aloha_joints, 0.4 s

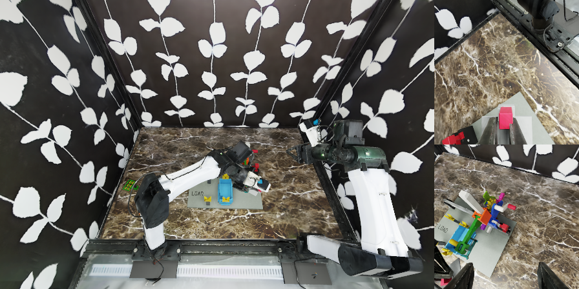R joints -2 71 90 -69 -27 -16, 293 -244 350, 61 42 -67, 44 -88 -16, 62. L joints -52 103 90 -45 35 67, 198 -105 212, -19 -70 -69, -81 50 -29, 11. Camera -124 59 883, 63 0 -77, 1 -100 1
[-0.907, 1.805, 1.577, -0.787, 0.614, 1.162, 0.12, -0.031, 1.232, 1.573, -1.202, -0.464, -0.271, 0.67]

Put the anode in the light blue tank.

[-0.681, 1.522, 1.285, -0.434, 0.781, 0.850, 0.00, 0.268, 1.097, 1.358, -0.981, -0.476, 0.335, 0.67]
